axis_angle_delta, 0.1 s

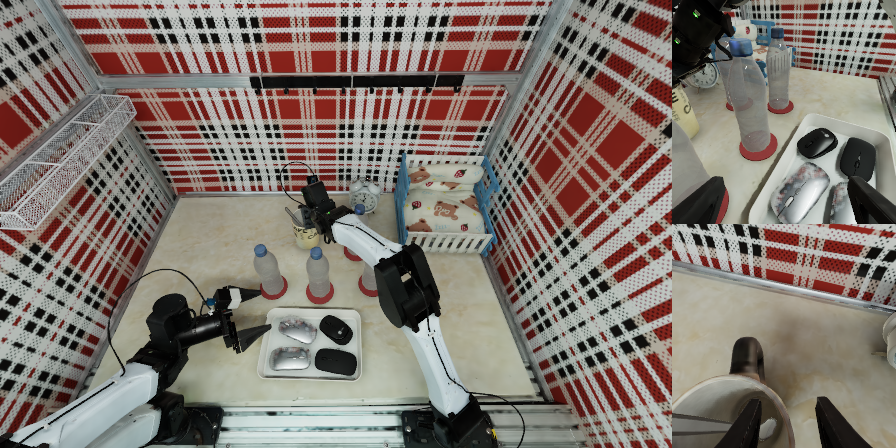R 553 16 124, 73 21 -65, 28 -96 0, 37. L 216 125 151, 41 -90 -18, -91 -42 0, 85. Camera -49 -60 796, 64 1 -77, 1 -100 0

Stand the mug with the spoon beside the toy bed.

right position: -0.1 0.1 0.0; rotation: 0.22 0.76 0.61 0.2; gripper: 3.6
left position: 0.0 0.0 0.0; rotation: -0.09 0.75 -0.65 0.1; gripper: 8.6
